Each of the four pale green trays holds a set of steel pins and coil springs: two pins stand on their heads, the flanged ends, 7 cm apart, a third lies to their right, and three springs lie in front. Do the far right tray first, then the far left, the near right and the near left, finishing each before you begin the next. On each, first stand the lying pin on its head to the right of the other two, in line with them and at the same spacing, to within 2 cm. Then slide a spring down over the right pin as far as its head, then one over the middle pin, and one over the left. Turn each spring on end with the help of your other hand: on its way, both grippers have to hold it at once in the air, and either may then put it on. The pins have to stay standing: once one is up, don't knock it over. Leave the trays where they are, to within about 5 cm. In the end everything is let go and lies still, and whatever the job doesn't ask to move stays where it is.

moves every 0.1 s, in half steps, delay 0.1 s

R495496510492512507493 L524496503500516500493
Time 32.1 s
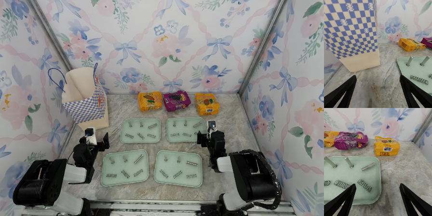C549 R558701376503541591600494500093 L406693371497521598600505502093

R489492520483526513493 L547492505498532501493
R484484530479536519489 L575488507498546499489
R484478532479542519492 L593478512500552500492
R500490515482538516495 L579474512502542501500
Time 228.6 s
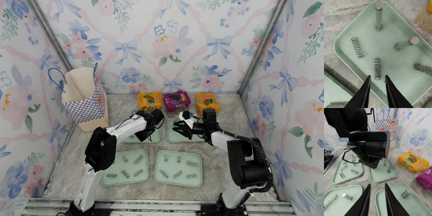C549 R509680372407524527529503596030 L463712378470591529571501571031

L498534499
L500530500
L498524501
L498520499
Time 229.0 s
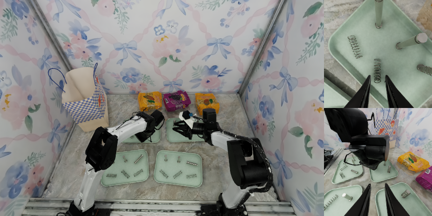C549 R509680372407524527529503596030 L463714378470591529571500571031

L497516497
L497516497
L495516497
L497514497
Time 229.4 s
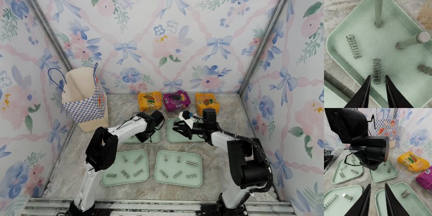C549 R509680372407525527529503596030 L463715378471591529571500571031

L498508499
L498504501
hold
hold
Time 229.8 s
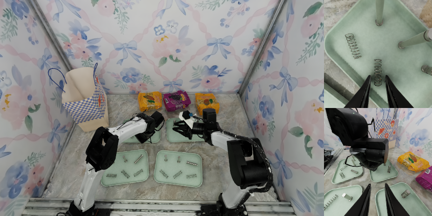C549 R509680372407525527529503596030 L463716377470591529571500571031

hold
hold
L499500498498500501469
L499500498498500501469
L499500498498500501484
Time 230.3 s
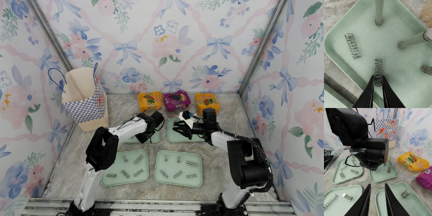C549 R509680372407525527529503596030 L463717377470591529571500571017

L501500498500500500484
L501498498500500500484
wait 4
R500500500540490488500 L500474500
R500500500580480476500 L498450501
R500500500613472466500 L500432500
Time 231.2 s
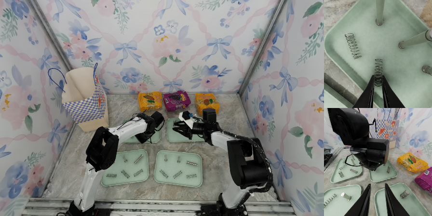C549 R509680372407525527527495596030 L463716377470591528570501571016

R502500499628468461500 L503422503
R502500499636466459500 L502426501503512495490
R499500498640464458500 L501430502506524492490
R499500498644464457500 L502430501507538488490
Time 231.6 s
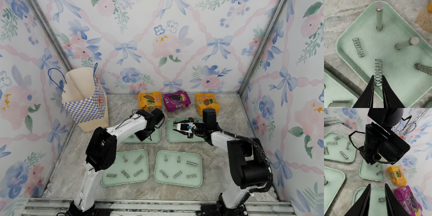C549 R509680372407525527507438578030 L463710377470591528572503570016

R499500498644464457500 L510430505509548483490
R501500498605474468500 L517430514513554479490
R501500498565484480500 L518436520515556479490
R499500498534490490500 L523438520515556479490
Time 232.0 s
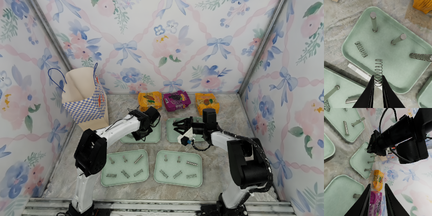C549 R509680372407525528484406529030 L462704375480593532584499554016

R499500498517496495500 L527436521515558479490
R499500498510498497500 L531436520516558476490
L530434518516560476490
L530432516518560476490
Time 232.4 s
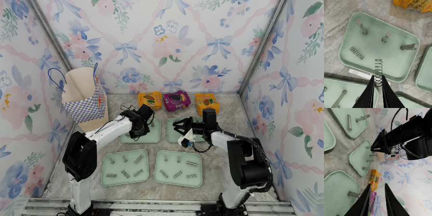C549 R509680372407525528480404519030 L462700375495593535594493532016

L534430515518560476490
R482500503503498503500 L535430512518560478490
R465498508508498506500 L537432512518562478490
R441500513511498507506 L536432510518562478490
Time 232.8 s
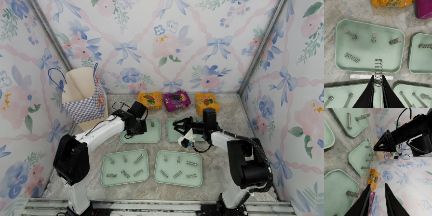C549 R508680372407524528480403516030 L464695375512593536598484508016

R428502517509498508506 L536432508520562475490
R419498522511500509506 L537430506520560475490
R417492531511502509500 L540428502520560475490
R440484529511504509500 L537436504519546480490
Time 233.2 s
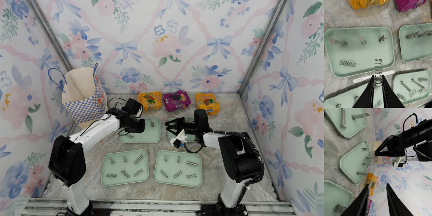C549 R497682374406520526482402510037 L466691374527591532596477483016

R440480530511504509500 L537432506520548477490
R438482529511504509500 L535426506522548477490
R447488524509502508500 L530426510521540479490
R446492521509502508506 L526434511520528482490
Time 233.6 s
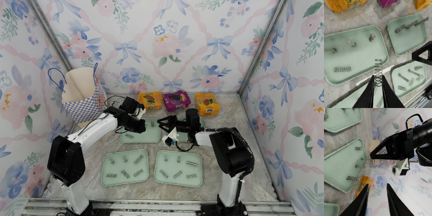C549 R487681378405516527484401503038 L469689373539588526589471464016

R454494520506502507506 L524442510517518487490
R456494520506502507500 L519450509515514487490
R458494515504502505500 L516450512516510489490
R464496513 L517450514516508489490
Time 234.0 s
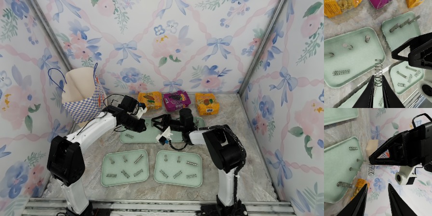C549 R480681380405513527486401499044 L470687373543587524585470458016

R468494512 L512454513516506489490
R472496511 L509464510512504492490
R480498508 L505474509508502493490
R479498506 L502488508
